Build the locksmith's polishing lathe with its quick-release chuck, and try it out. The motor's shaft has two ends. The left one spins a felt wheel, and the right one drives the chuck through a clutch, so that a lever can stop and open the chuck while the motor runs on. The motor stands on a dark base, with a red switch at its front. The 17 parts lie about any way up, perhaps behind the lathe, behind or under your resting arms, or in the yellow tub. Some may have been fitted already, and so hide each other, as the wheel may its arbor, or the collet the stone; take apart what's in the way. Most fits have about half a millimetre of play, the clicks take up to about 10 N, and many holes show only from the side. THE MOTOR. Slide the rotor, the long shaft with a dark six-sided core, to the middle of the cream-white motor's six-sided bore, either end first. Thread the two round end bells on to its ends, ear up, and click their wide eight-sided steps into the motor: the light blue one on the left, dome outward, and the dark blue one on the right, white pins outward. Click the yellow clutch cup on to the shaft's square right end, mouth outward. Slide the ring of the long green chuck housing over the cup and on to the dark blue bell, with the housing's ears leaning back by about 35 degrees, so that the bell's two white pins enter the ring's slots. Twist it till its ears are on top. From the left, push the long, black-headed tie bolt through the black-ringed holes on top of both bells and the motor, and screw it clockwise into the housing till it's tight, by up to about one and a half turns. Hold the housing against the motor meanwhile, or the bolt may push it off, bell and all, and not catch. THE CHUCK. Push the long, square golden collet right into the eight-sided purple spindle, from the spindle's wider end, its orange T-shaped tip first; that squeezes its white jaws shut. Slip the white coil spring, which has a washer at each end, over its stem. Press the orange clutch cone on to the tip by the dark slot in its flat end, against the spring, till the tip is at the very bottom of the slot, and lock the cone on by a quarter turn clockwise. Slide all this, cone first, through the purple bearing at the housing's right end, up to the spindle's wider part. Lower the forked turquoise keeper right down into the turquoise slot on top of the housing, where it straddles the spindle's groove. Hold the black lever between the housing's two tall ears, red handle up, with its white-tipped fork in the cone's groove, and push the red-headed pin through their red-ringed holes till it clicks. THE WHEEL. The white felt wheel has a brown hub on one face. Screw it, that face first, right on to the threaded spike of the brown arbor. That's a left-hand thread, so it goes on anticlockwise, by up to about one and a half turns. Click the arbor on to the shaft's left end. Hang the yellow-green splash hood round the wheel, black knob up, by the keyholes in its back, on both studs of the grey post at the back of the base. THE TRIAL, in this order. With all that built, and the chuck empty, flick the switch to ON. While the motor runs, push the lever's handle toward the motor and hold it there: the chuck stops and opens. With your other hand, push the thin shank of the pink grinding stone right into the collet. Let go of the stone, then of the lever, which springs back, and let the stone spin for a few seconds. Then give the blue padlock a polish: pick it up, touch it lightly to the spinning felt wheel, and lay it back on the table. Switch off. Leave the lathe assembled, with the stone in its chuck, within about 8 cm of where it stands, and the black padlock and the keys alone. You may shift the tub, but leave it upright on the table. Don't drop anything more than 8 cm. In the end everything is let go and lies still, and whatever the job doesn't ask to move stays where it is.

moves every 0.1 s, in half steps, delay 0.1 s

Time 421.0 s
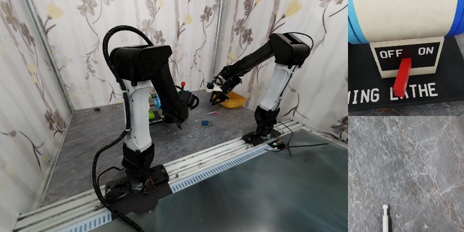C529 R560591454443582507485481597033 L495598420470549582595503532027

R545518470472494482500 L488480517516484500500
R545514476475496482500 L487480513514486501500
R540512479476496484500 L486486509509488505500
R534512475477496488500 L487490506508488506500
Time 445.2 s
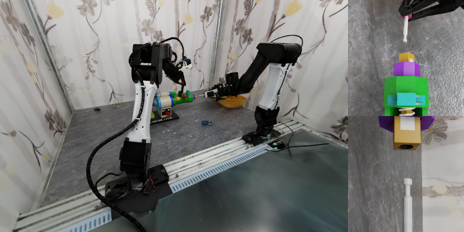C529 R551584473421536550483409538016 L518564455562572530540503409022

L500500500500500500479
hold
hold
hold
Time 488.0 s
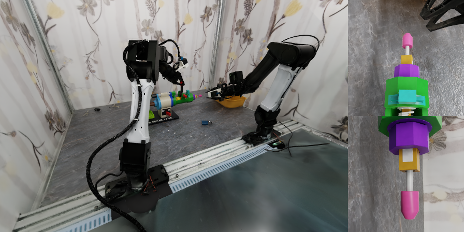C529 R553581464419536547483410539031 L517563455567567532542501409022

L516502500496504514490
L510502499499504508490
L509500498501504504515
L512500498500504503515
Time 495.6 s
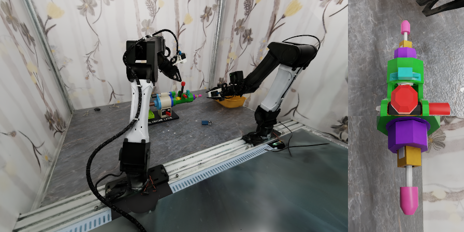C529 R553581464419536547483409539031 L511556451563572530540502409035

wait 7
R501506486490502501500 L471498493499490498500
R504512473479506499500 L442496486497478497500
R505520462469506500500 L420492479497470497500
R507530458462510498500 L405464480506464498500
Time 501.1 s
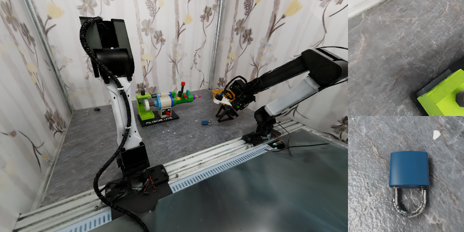C529 R561600420429570501507506600052 L436548434519571568598494479035

hold
hold
hold
hold
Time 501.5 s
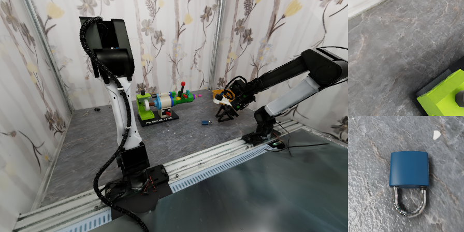C529 R561600420429570501507506600052 L436548434519571568597494479035

hold
hold
hold
hold
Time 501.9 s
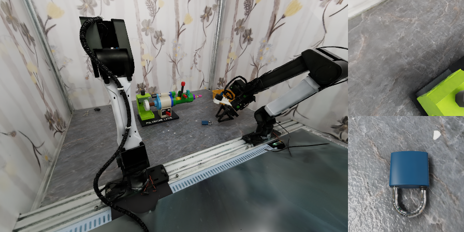C529 R561600420429570501507506600052 L436548434519571568597494479035

hold
hold
hold
hold
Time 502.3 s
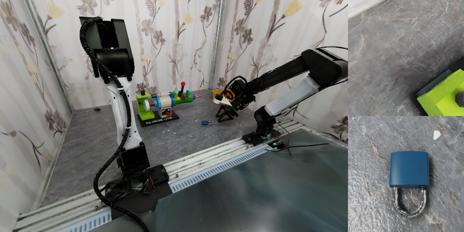C529 R561600420429570501507506600053 L436548434519571568597494479035

hold
hold
hold
hold
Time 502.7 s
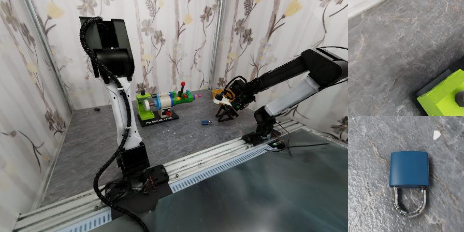C529 R561600420429570501507506600053 L436548434519571568597494479035

hold
hold
hold
hold
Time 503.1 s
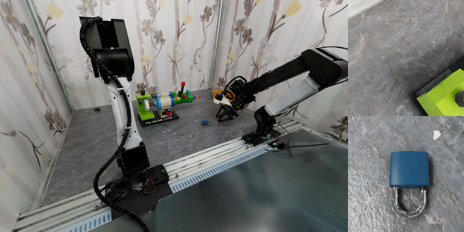C529 R561600420429570501507506600053 L436548434520571568597494479035

hold
hold
hold
hold
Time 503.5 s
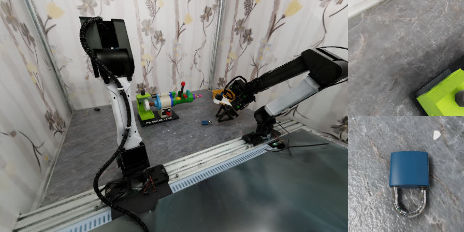C529 R561600420429570501507506600053 L436549434520571568597493479035

hold
hold
hold
hold
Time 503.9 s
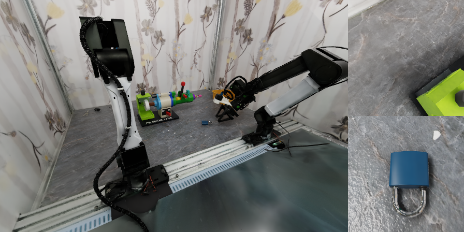C529 R561600420429570501507506600053 L436549434520571568597493479035

hold
hold
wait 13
R470508502
R443514503
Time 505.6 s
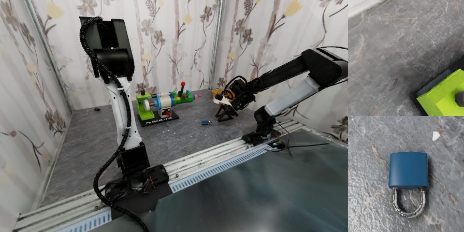C529 R560599420429570501506505600053 L436548434520571568597494479035

R445512506
R449514517501508502500
R449506527505512503500
R445504522507510502500
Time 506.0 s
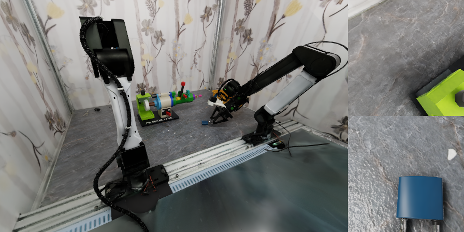C529 R552603419429571496503508600053 L436548434520571568597494479035

R454502523507510502500
R462502524508510504500
R471508522507508502500
R477512516506506501500
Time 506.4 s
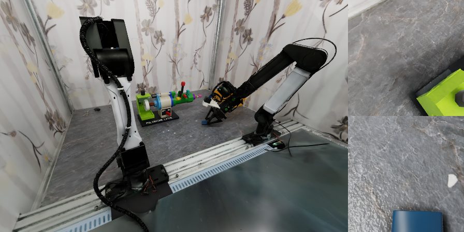C529 R545604420429570498505508600053 L436548434520571568597494479035

R480510514506506501500
R482506513507506502500
R482506513507504502500
R482508510507504502500
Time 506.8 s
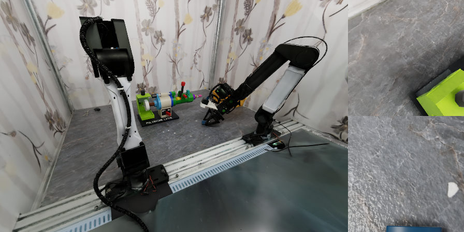C529 R543606421429570499506507600053 L436548434520571568597494479035

R485510510504504502500
R488504507504504502500
R495504507
R498504504
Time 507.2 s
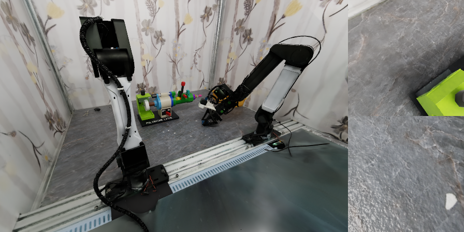C529 R541607421428569499506507600053 L436548434520571568597494479035

R500504503
R500504503
R500504503
R500504503
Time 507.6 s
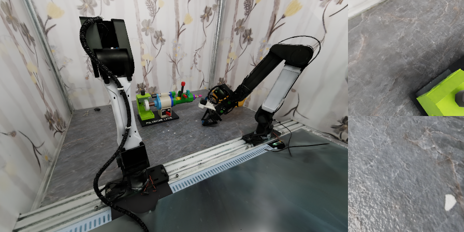C529 R541607422428569500506506600053 L436548434520571568597494479035

R501504502
R503504500
R504504499
R503504497
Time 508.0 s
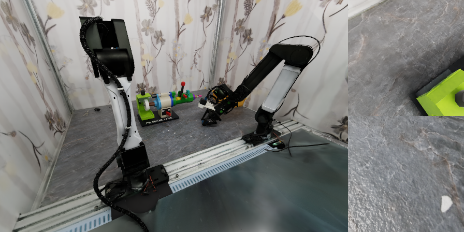C529 R541607422428569502507505600053 L436548434520571568597494479035

R503504497
R503504497
R502504496
R502502496
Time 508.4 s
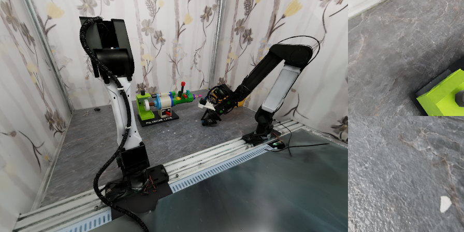C529 R541607422428569502507505600053 L436548434520571568597494479035

R505504496
R505504496
R505504496
R503502497
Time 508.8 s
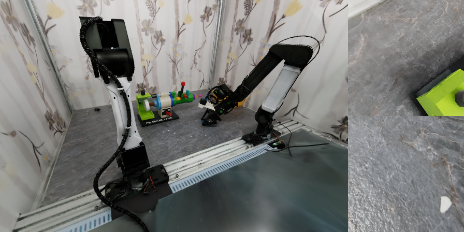C529 R541607422428569502507505600053 L436548434520571568597494479035

R503502497
R503502497
R503502497
R503502497
